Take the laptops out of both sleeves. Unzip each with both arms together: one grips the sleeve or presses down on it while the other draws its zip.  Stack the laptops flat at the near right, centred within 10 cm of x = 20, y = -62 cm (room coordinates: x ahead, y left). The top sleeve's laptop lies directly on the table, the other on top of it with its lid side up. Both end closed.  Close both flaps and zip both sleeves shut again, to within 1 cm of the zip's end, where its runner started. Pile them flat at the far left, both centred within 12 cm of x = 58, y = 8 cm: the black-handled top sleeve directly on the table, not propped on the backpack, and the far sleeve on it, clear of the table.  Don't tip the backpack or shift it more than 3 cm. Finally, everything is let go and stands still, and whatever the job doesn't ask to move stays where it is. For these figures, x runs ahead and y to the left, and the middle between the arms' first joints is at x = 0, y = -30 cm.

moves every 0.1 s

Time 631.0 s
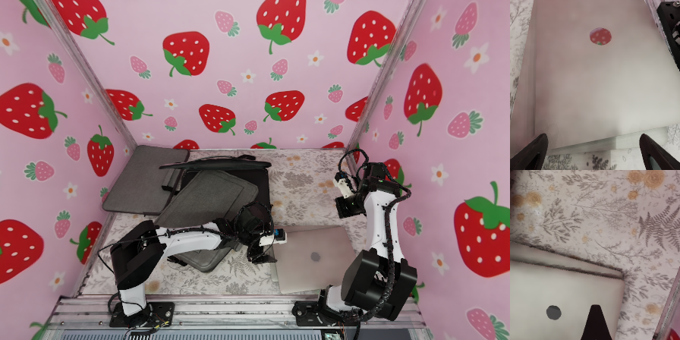C551 R571680344483593532596508526000 L515704319572569496494500400087

L474505510499493511500
L473520508497493513500
L475520509497492512500
L476518510498492511500
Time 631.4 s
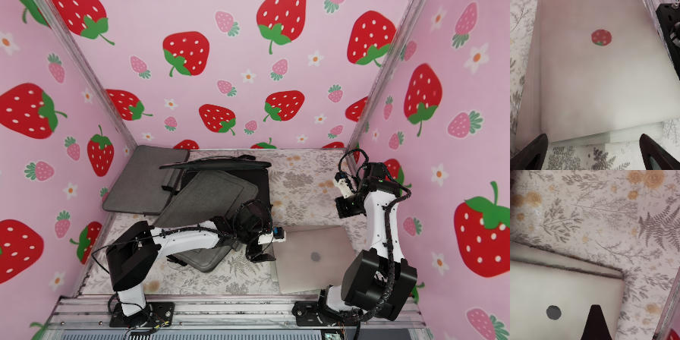C551 R571680344483593532596508526000 L513703320570571497496500400087

L480516508498493510500
L484513503498495508500
L490509498498498505500
L494505498499499503500
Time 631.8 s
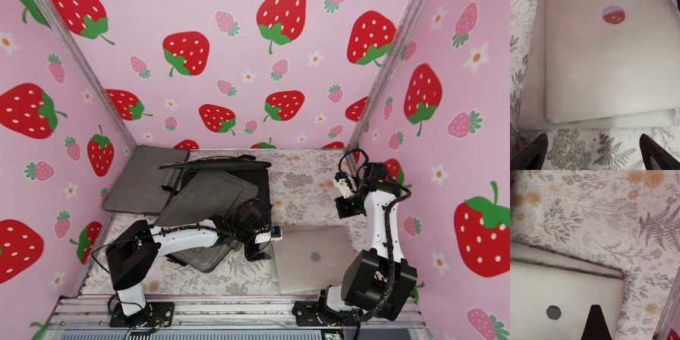C551 R571680344483593532596508526000 L508707321565576499500499400087

L498501498
hold
L501498500
L501497500
L502497499
L502497500
L502498500
L502498500
L501498500
L502498500
L500508500500500506500
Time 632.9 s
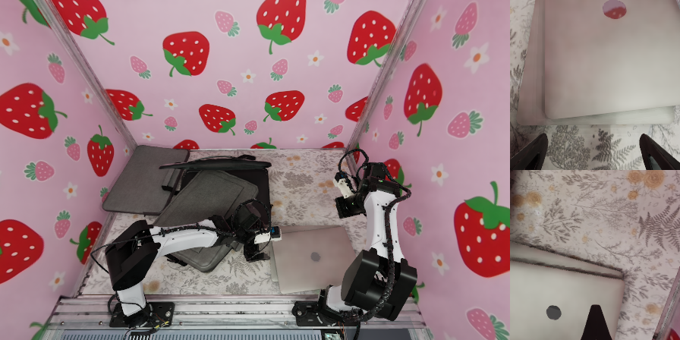C551 R571680344483593532596508526000 L508707321564577499501499400087

L499519500500500513500
L501526501500500518500
L501535502499501522500
L501537497498501520500
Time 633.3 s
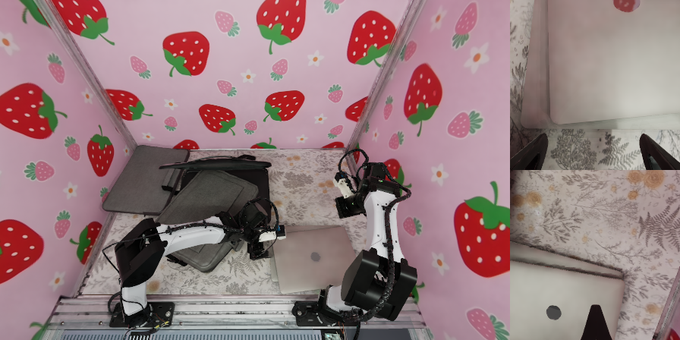C551 R571680344483593532596508526000 L510708323557582501503500400087

L500533495498501517500
L504524495499501512500
L511517497500501508500
L514515498500501506500
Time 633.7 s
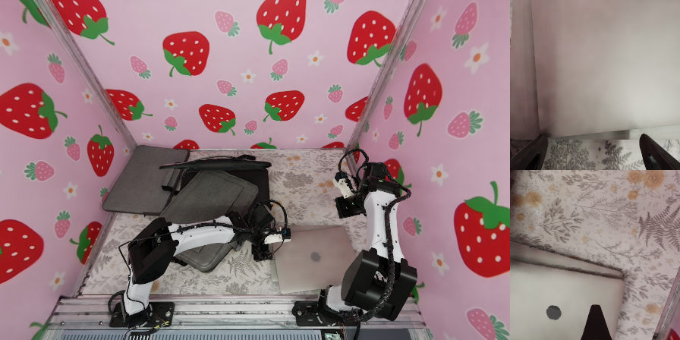C551 R571680344483593532596508526000 L513713323549587501502500400087

L514516497499501506500
L512517497498501506500
L511517497498500506500
L502513496498500506500
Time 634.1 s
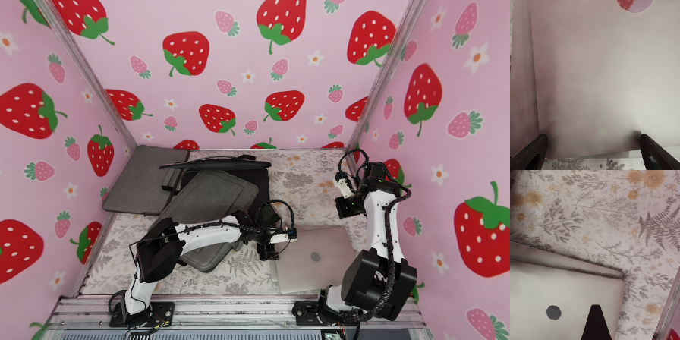C551 R571680344483593532596508526000 L517713323548588500501500400087

L493509496498500506500
L481492493499500505500
L472474492499500505500
L475475491499501504500
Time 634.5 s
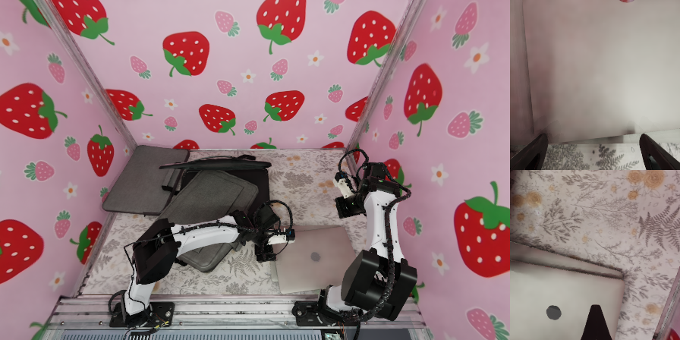C551 R571680344483593532596508526000 L513709321546589499501498400087

L484481496
L490498499500501503500
L491511498499501505500
L492513498499501505500
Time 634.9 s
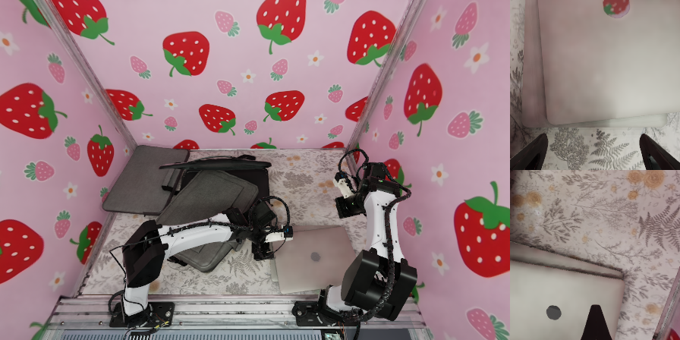C551 R571680344483593532596508526000 L512704320548588500502499400087

L493512499499501505500
L494510500499501504500
L496508501500501503500
L498507501
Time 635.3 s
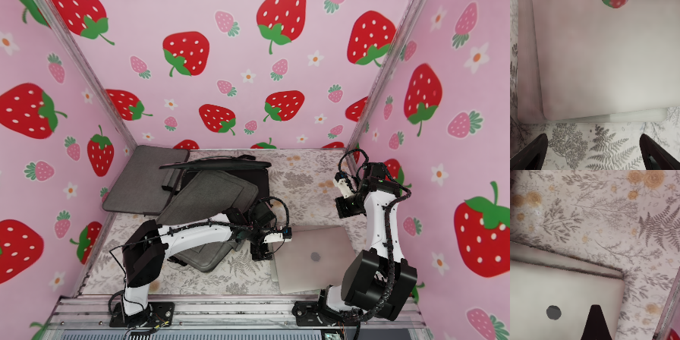C551 R571680344483593532596508526000 L510704320545589499501499400087

L499506501
L500506500
L500505500
L501502500
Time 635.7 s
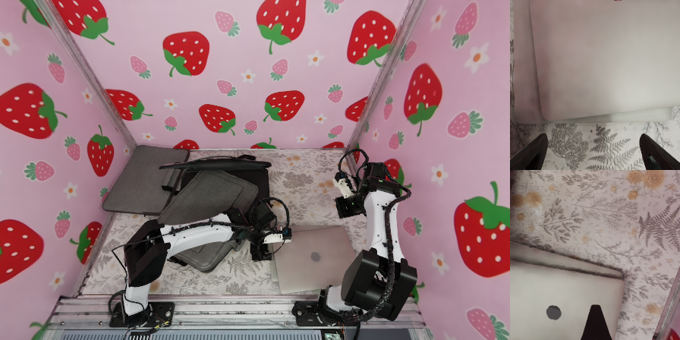C551 R571680344483593532596508526000 L510706320544590499500499400087

hold
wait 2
L497510501
L493521503
L493528504
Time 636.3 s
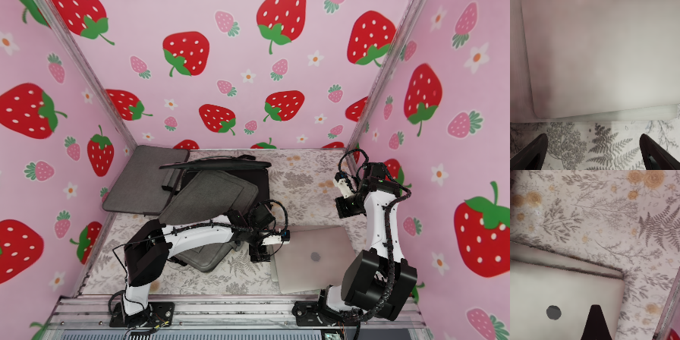C551 R571680344483593532596508526000 L508711320542591498501498400087

L498526506
L508515506501500497500
L513507504501500496500
L518501503501500496500
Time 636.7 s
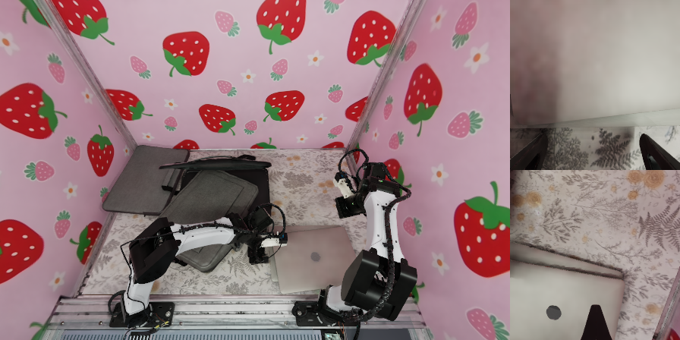C551 R571680344483593532596508526000 L507718321541591498501497400087

L521497503501500496500
L523494502501500496500
L519492502502500496500
L521490501502500495500
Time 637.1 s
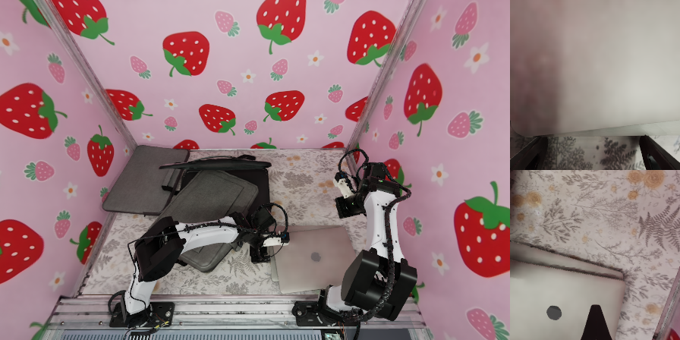C551 R571680344483593532596508526000 L508719322539592498501497400087

L523490501502500494500
L526490501502500494500
L528490500502500494500
L527491499502500494500
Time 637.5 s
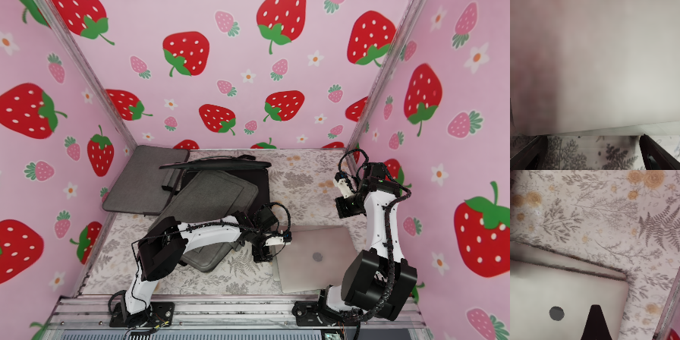C551 R571680344483593532596508526000 L510719323539592498502497400087

L524492499502500494500
L520493498502500494500
L519493498501500494500
L519493498501500494500
L519493498501500494500
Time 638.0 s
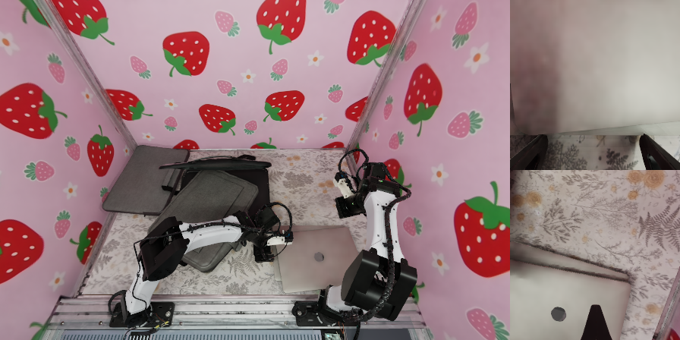C551 R571680344483593532596508526000 L512719323539592498502497400087

L519493498501500494500
L517493498501500494500
L513494498501501495500
L509495498501502496500
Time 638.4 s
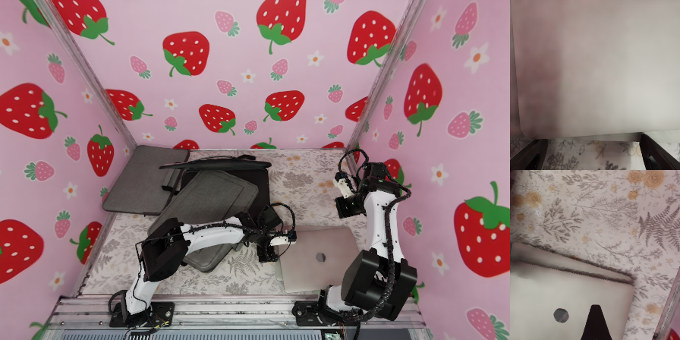C551 R571680344483593532596508526000 L515717323543590500502499400087

L504498498
L502499499
L501499499
L501499499
L501499499
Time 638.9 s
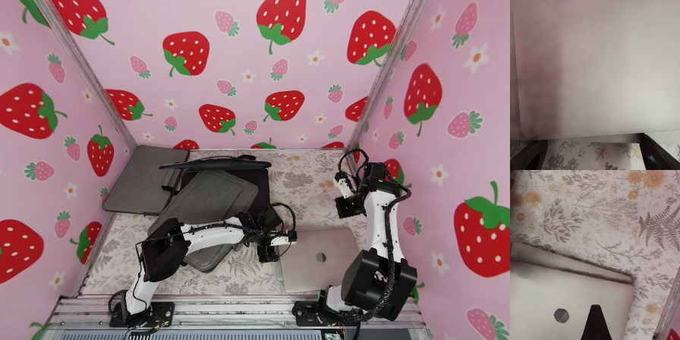C551 R571680344483593532596508526000 L516717323544590500502499400087

hold
hold
L497501497
L496502497
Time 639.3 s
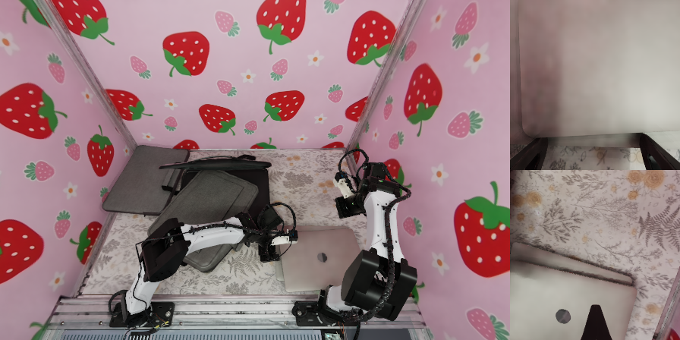C551 R571680344483593532596508526000 L517716323545589501502500400087

L496502497
R496501502501494500540 L489495497499500502473
R492501505501489500540 L482488498499500502473
R490502508501485500527 L476474500500494500485
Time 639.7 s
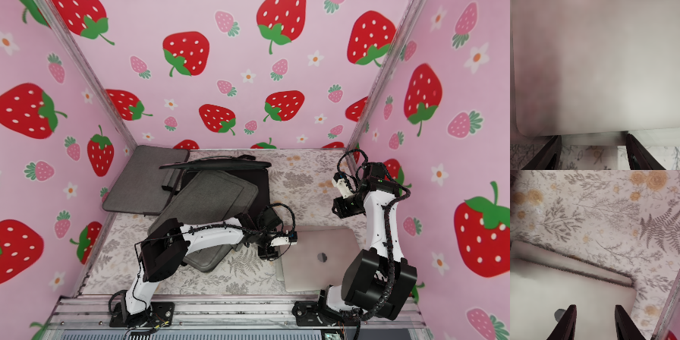C551 R571680345483593531596508528039 L517717322546589500501499400061

R488502509501483501500 L471461502500487497500
R490500508502486501500 L476457504501486496500
R489498507503485501500 L480450512503481494500
R488498508503484501500 L481450517503477493500
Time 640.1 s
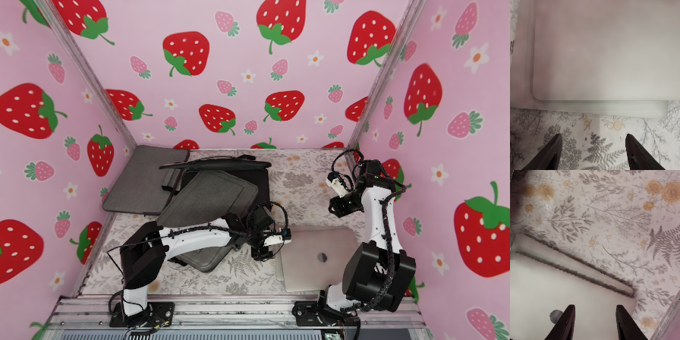C551 R568682347478593529590508543041 L511706319550587502509498400060

R490498508502486501500 L480463517503478496500
R489499507502485501500 L479460520503477495500
R488499507502484501500 L478457522504475495500
R489499506502486502500 L478462521504477496500
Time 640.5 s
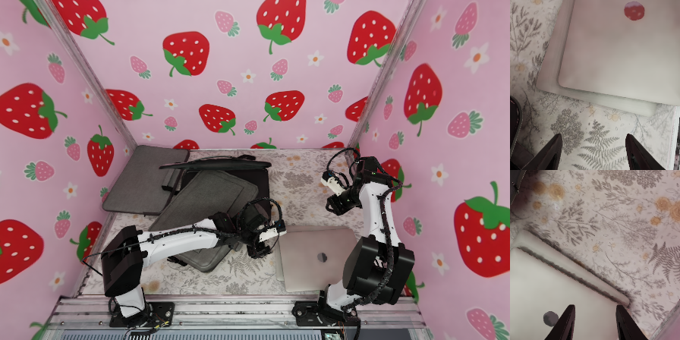C551 R566682349476593527585506553041 L508697320553584510523497403060

R489499506502486502500 L475458522506476495500
R489500506502485502500 L471457522506475495500
R489499506502486502500 L472463521506477496500
R488499506502486502500 L471459523507476495500
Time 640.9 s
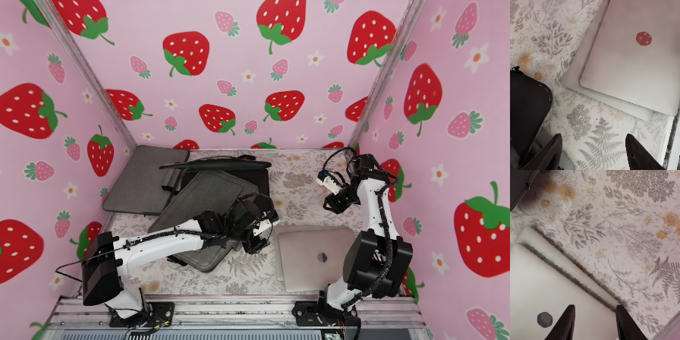C551 R564683352472593525576506564041 L504684323557579524540499408060

R488499506501485502500 L469459524507475495500
R488499505501486502500 L469464523506477496500
R488500505501486502500 L467462524506476496500
R488500504501485502500 L465460526506475496500
